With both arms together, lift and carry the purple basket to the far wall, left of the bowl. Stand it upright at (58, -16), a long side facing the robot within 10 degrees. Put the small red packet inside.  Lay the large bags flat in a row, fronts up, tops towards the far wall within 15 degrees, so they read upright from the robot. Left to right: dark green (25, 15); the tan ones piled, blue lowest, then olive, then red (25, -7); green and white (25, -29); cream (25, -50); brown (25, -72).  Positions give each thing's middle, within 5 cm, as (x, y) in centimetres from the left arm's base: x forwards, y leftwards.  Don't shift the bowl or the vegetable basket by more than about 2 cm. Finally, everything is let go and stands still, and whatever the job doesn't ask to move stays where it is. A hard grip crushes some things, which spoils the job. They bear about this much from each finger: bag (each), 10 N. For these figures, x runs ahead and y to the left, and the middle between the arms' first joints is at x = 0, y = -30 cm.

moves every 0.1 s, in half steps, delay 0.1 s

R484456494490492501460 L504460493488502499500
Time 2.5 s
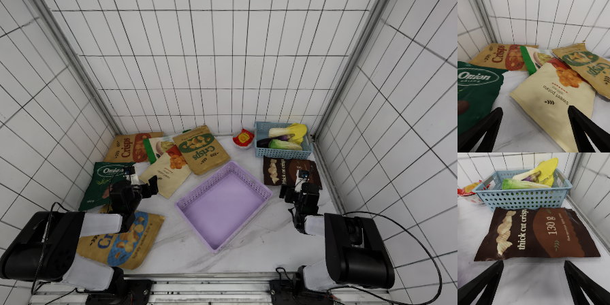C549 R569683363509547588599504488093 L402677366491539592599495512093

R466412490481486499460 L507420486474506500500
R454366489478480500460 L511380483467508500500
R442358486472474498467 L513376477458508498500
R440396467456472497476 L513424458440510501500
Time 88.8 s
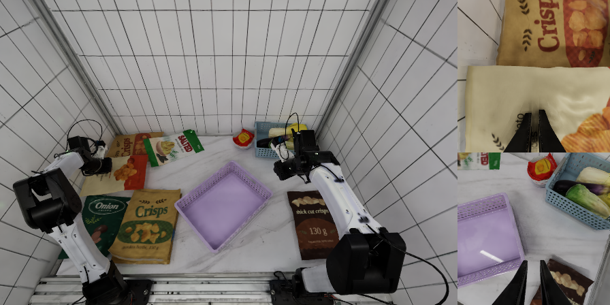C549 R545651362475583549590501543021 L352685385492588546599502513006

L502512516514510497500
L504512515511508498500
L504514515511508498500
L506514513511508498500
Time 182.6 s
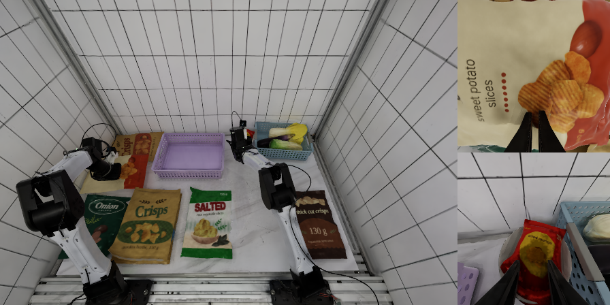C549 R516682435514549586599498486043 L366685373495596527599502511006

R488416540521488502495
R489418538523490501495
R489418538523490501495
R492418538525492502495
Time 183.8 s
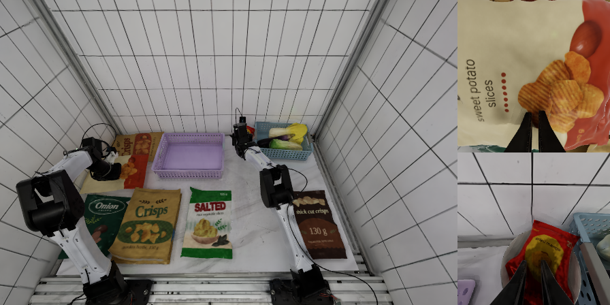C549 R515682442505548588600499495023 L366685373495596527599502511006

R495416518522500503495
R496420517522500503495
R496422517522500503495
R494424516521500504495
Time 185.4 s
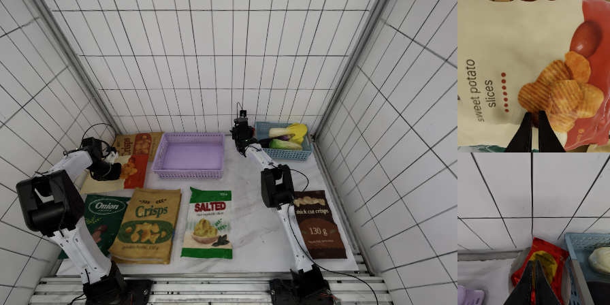C549 R515671445505539592600500495006 L366685373495596527599502511006

R499514497
R499514497
R499514497
R501514498
R501514498
R501514498
R502510501497494493500
R504504505500490486500
R503502509501484481500
R502498511501482477500
R501498513504480476500
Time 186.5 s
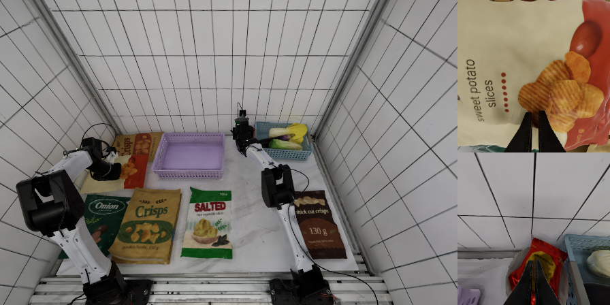C549 R516671446504539592600493499006 L366685373495596527599502511006

R497496515505478474500
R496496517508476474500
R493496517509476475500
R494500520511476476500
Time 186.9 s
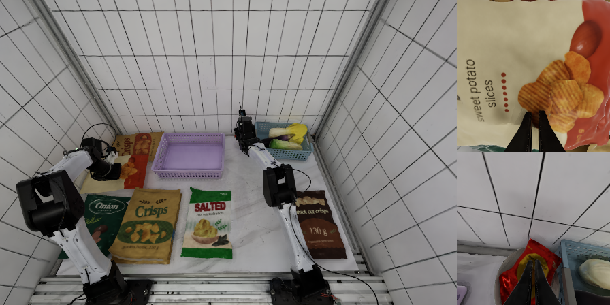C549 R518670447501538592598482507006 L366685373495596527599502511006

R494508520511476476500
R494516520511476476500
R495526518511474476500
R491532513508480481500
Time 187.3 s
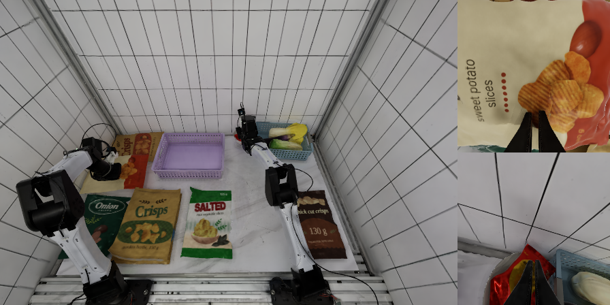C549 R519668449497534594595473513006 L366685373495596527599502511006

R489540509503486488500
R487548506498490492500
R489552505496492495500
R486552503496492495500
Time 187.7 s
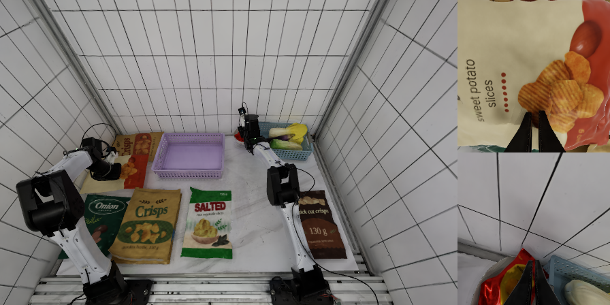C549 R520666450495531595593467516006 L366685373495596527599502511006

R488552504495494497500
R489546502495494497500
R492528502
R494500501
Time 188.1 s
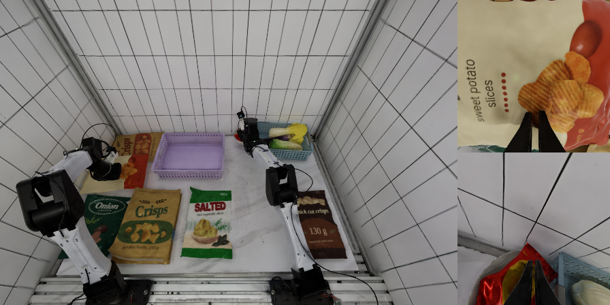C549 R519673450493534594592466519006 L366685373495596527599502511006

R496482502
R499478502
R499480502
R499482502
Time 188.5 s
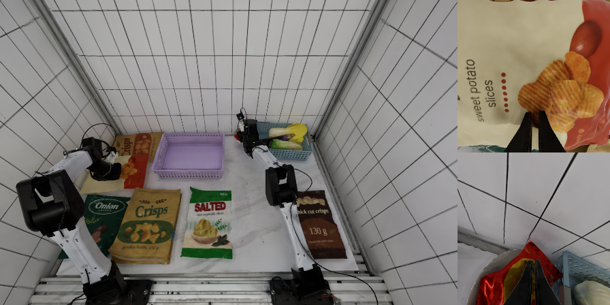C549 R519675450492534594592466520006 L366685373495596527599502511006

R499482502
R500484500
R500488500
R500492500
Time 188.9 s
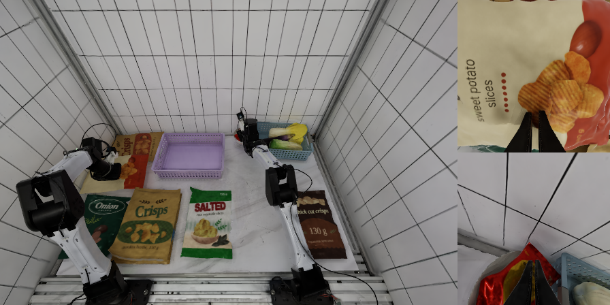C549 R519673451492533594592466520006 L366685373495596527599502511006

R500492500
R501502503500502500500
R501512503497502501500
R501522503496504499500
R500546500489504498500
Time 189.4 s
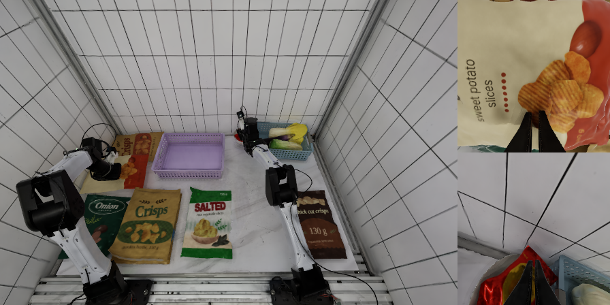C549 R519669452492530595592466519006 L366685373495596527599502511006

R499566497485504497500
R501584496481504497500
R502594494479504496500
R503590492479504496500
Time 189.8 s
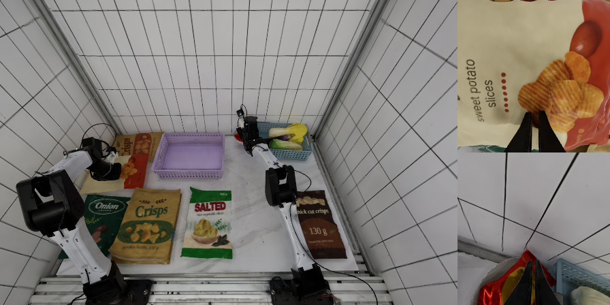C549 R519670452492531595592466519006 L366685373495596527599502511006

R503578492481504497500
R502570494485504497500
R502566494485506497500
R502568494485506497500
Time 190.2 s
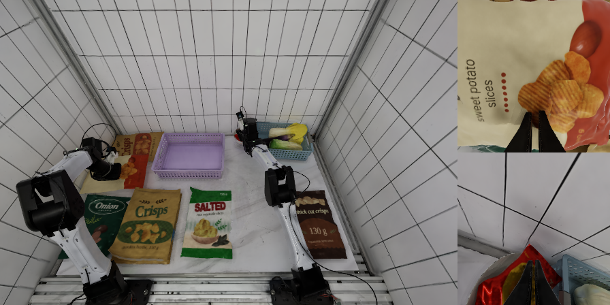C549 R519674452492534594592466520006 L366685373495596527599502511006

R502572494485506497500
R501568491485504497500
R503564492487504498500
R503560492487504498500
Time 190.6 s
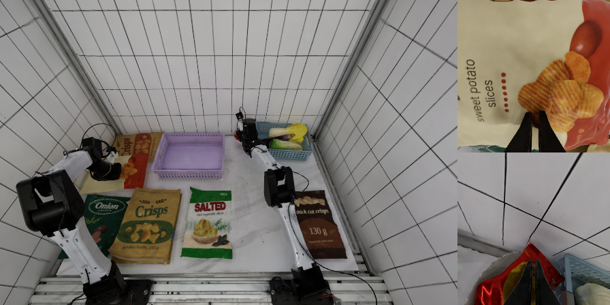C549 R519675452493535593592465520006 L366685373495596527599502511006

R503560492487504498500
R503560492487504498500
R503560492487504498500
R502556494488504499500
R501540496490502501500
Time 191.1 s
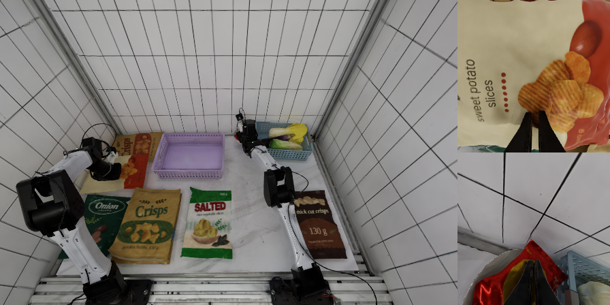C549 R519679452494537593592465519006 L366685373495596527599502511006

R501530496493502500500
R502528494491500499500
R502528494492500497500
R500526493492500497500
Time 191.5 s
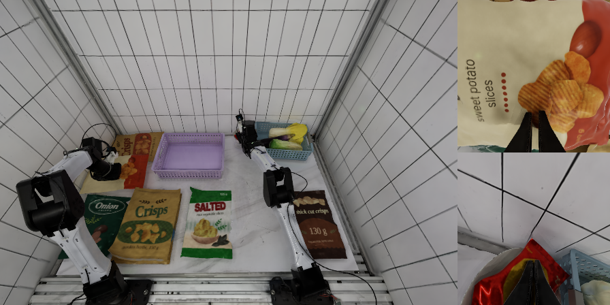C549 R519679452495537593592466518006 L366685373495596527599502511006

R502526494492500497500
R502526494492500497500
R501526496494498498500
R501524496494498498500
R501524496494498498500
R501524496494500498500
R501524496494500498500
R501522496494500498500
R501522496494500498500
R501522496494500498500
R501522496494498498500
R501520496
R501518496
R502518497
R502518497
R502518497
R502518497
R502518497
R502518497
R502518497
R502518497
R500518493
R498518489
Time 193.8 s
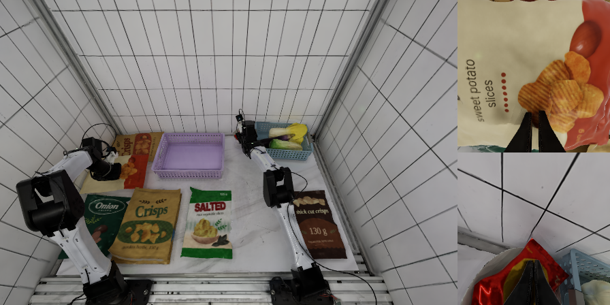C549 R519679452495537593592466518006 L366685373495596527599502511006

R497520483494500498500
R495520482492500497500
R493520478491500496500
R490520479491500496500
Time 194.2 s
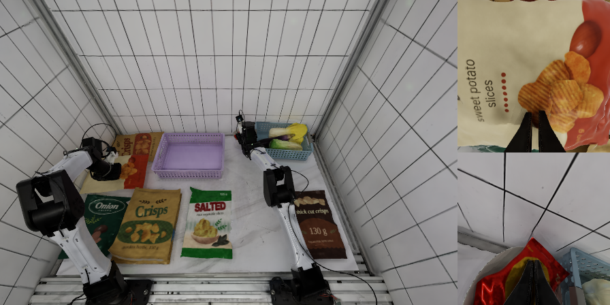C549 R518679451495535593593467518006 L366685373495596527599502511006

R491518477491500496500
R491516477489500498500
R488516475488498497500
R488516475488498497500
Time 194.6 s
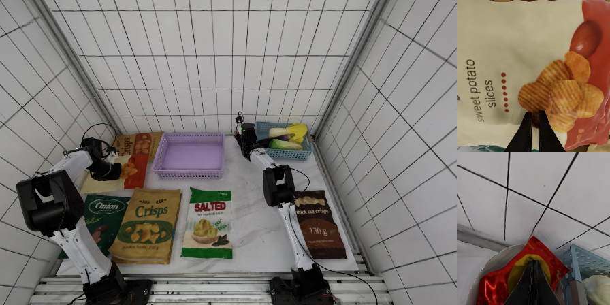C549 R518680449496534594593466517006 L366685373495596527599502511006

R486516474489498498500
R483516475489498498500
R482516473489498498500
R482518473489498498500
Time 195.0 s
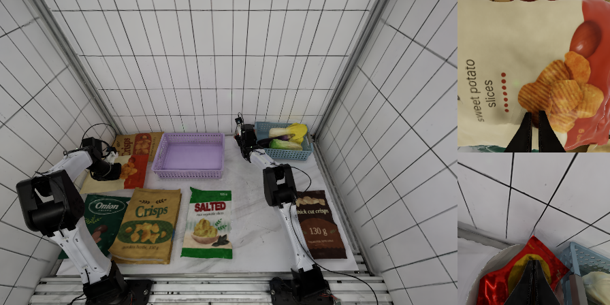C549 R518680448496534594593466516006 L366685373495596527599502511006

R482516476489498498500
R483516482489498498500
R484516485487498498500
R484516485487496498500
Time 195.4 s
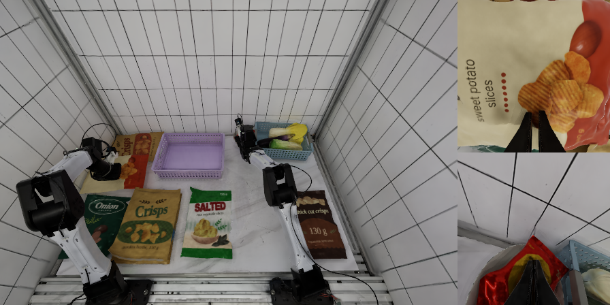C549 R518680447497534594593465515006 L366685373495596527599502511006

R484516485487496498500
R484516485488496499500
R484516485488496499500
R484516485487496498500
R484516485487496498500
R484516485488496499500
R484516485487496498500
R484516485487496498500
R484516485487496498500
R482516481487496498500
R480518480487496498500
R478518476488496499500
R477518473488496499500
R476518472487496498500
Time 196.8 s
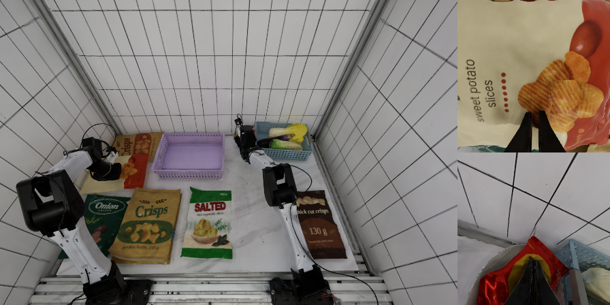C549 R517680446497534594593466515006 L366685373495596527599502511006

R474518473487496498500
R474518473487496498500
R474518473488496499500
R473518472488494499500
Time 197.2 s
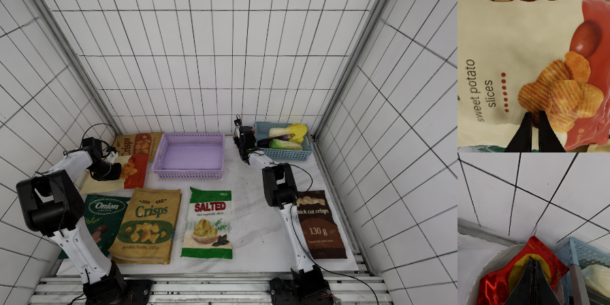C549 R517680444498534594593465515006 L366685373495596527599502511006

R473520472488494499500
R472518474487494498500
R472520474487494498500
R470520473487494498500
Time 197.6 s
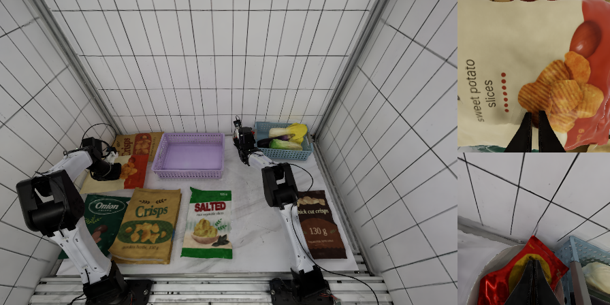C549 R516680443498534594593466514006 L366685373495596527599502511006

R469520470487494498500
R469520470487494498500
R469520470487494498500
R469520470487494498500
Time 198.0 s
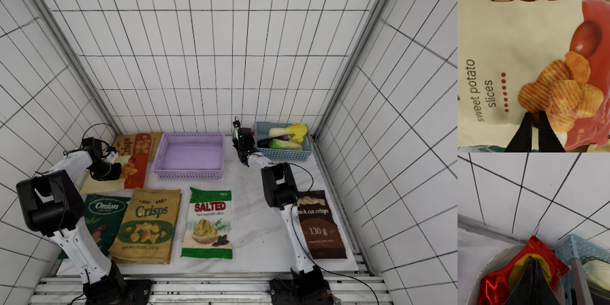C549 R515680442498534594593465514006 L366685373495596527599502511006

R469520470488494499500
R472520474488494499500
R474520478488494499500
R476520482487492498500
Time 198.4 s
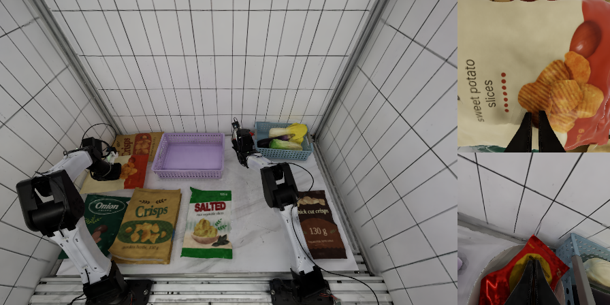C549 R514680440499534594593465514006 L366685373495596527599502511006

R476520482487492498500
R474520481487492498500
R476520482487492498500
R476520482487492498500
R476520482487492498500
R476520482487492498500
R474520481487492498500
R474520481487492498500
R476520482487492498500
R476518482487492498500
R484472487496494499500
R492424494506494502500
R492416494504494501500
R492408497506494502500
R491408499508496503500
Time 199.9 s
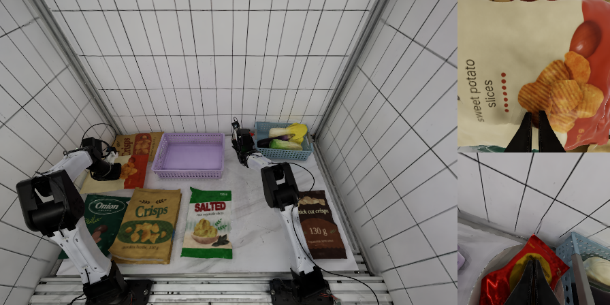C549 R514680439498537593592465516006 L366685373495596527599502511006

R491410503512496503500
R491408506514496504500
R491408506514496504500
R493408507514496504500
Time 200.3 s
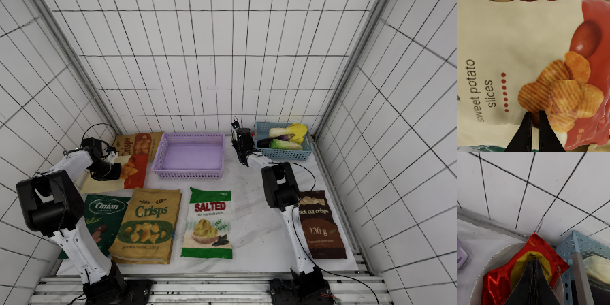C549 R514680438498539592592465517006 L366685373495596527599502511006

R490406508516496506500
R492408509518498505500
R494410513520498506500
R494410516523500505500
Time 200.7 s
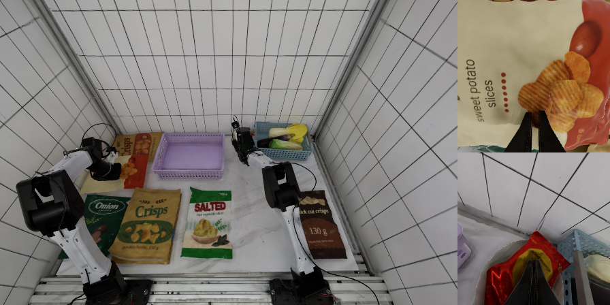C549 R514680437497542591592465519006 L366685373495596527599502511006

R494414516523500505500
R496420517523502505500
R498436513520502506500
R498458511516502506500
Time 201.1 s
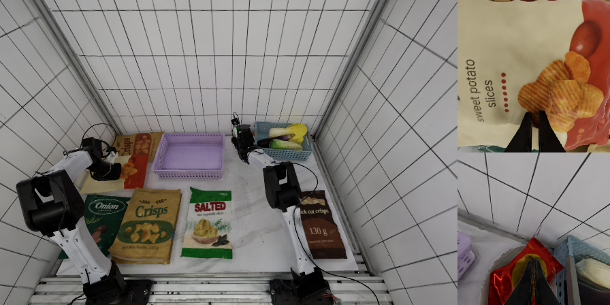C549 R513672438496537593592465518006 L366685373495596527599502511006

R500482507508500503500
hold
R502506501
R502508501
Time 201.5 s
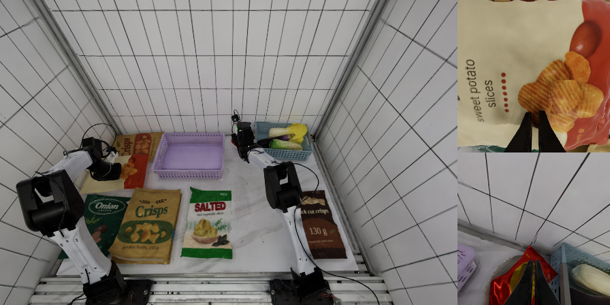C549 R513668439495533594593466517006 L366685373495596527599502511006

R503510499
R503510499
R503512499
R503512499
R503510499
R503510499
R503510499
R504504498497510505540
R507500497495520511540
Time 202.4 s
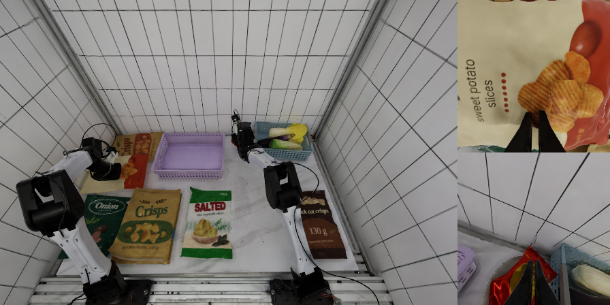C549 R513668439495532594593466516025 L366685373495596527599502511006

R506496494493528514540
R504492493492534519540
R504504491491536521538
R508518488488536521518
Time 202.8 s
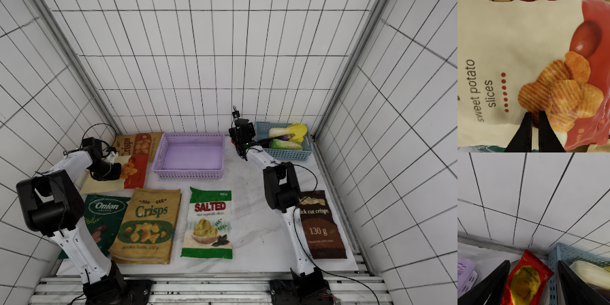C549 R513663440503531595596472506081 L366685373495596527599502511006

R515536488487538520505
R518548488484538521500
R518562488485538519500
R514570486483538518500
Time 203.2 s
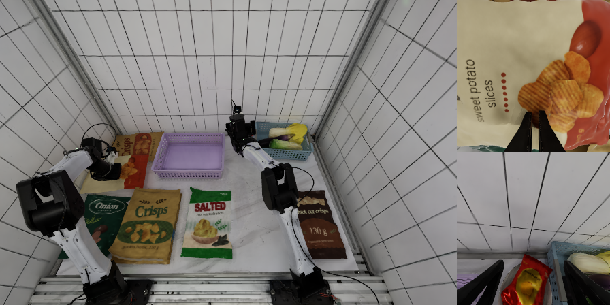C549 R514658439514532594598484491092 L366685373495596527599502511006

R513574484485538519500
R513572484485538519500
R514570483488538518500
R515570484489540517500
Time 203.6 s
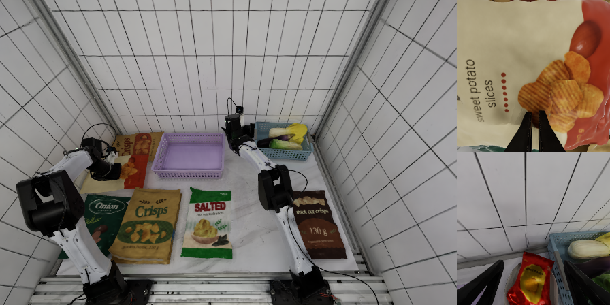C549 R514660438524535590597494476092 L366685373495596527599502511006

R514566483488530511500
R511564483488520504500
R509562482487514498500
R509554487488510497500
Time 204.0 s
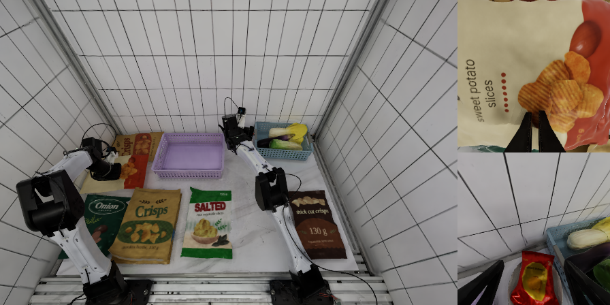C549 R515662438532537587594502465092 L366685373495596527599502511006

R505552489488508497500
R504550491489506495500
R503544492491504496500
R502530494495502497500
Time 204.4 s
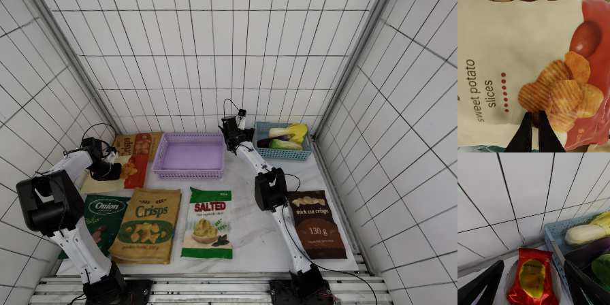C549 R516666437534540585593500463092 L366685373495596527599502511006

R501514496
R501506498
R499492502
R499488504
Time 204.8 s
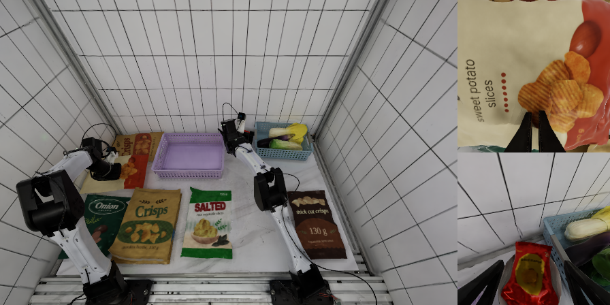C549 R516670436536542583592497462092 L366685373495596527599502511006

R498488503
R499490502
R499492502
R500492500
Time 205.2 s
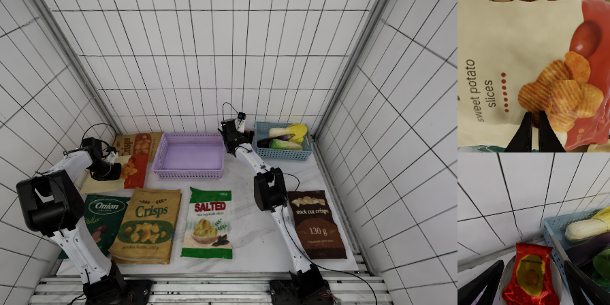C549 R516670436535541584592498462092 L366685373495596527599502511006

R500490500
R500490500
R500490500
R504494501500498500495
R509498501499496497495
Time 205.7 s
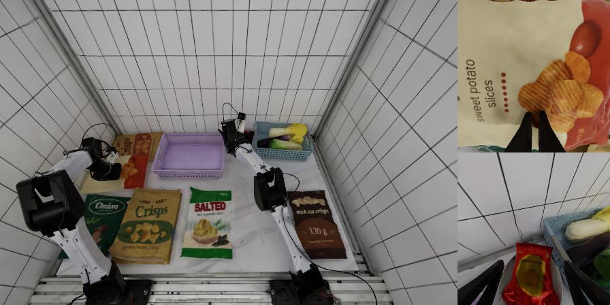C549 R516670436535541584592498462091 L366685373495596527599502511006

R514500504501492496495
R517488507502490497495
R517470511507490497495
R514456514510490499495
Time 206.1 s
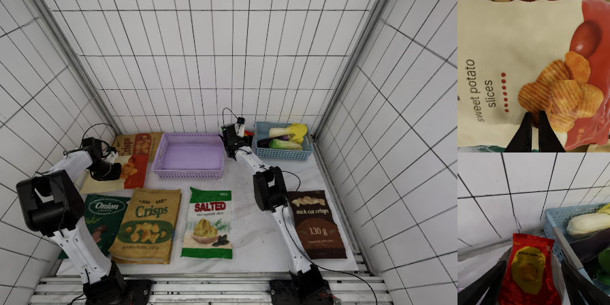C549 R517677435535543583593493465084 L366685373495596527599502511006

R512456515509492501495
R508466513506494502495
R503480509502494504495
R504490508501496503495
